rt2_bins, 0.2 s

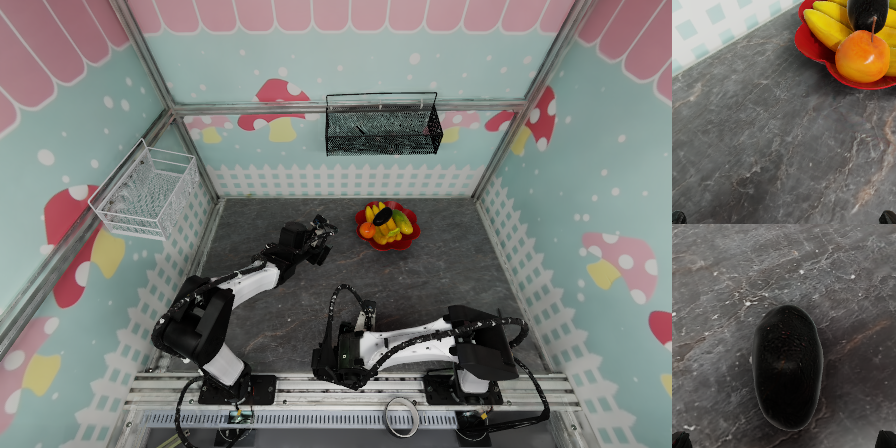R 136 -43 92, 68 -19 -71, -26 -97 1, 84. L 412 95 148, 75 -42 -52, -57 -80 -18, 84. Camera -131 36 890, 63 0 -77, 0 -100 0

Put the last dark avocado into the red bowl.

0 128 128 128 128 128 128 22 128 128 128 127 128 128 21
